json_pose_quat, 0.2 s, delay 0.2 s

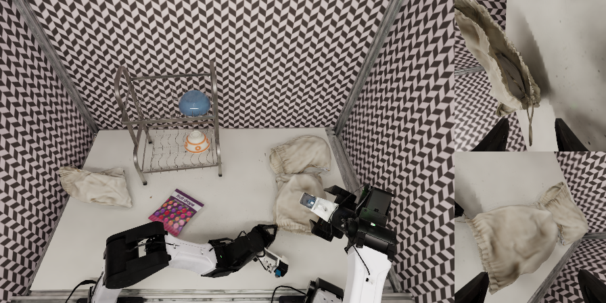R 228 -322 214, 69 20 -70, 70 -46 55, 95. L 208 -192 69, 59 -67 -44, -28 34 -90, 46. Camera -112 -52 889, 63 0 -78, -1 -100 -1
{"right": {"position": [0.228, -0.322, 0.214], "rotation": [0.113, 0.769, 0.508, 0.371], "gripper": 0.095}, "left": {"position": [0.208, -0.192, 0.069], "rotation": [0.190, -0.292, 0.798, -0.492], "gripper": 0.046}}

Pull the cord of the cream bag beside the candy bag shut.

{"right": {"position": [0.227, -0.322, 0.213]}, "left": {"position": [0.214, -0.193, 0.068], "gripper": 0.000}}
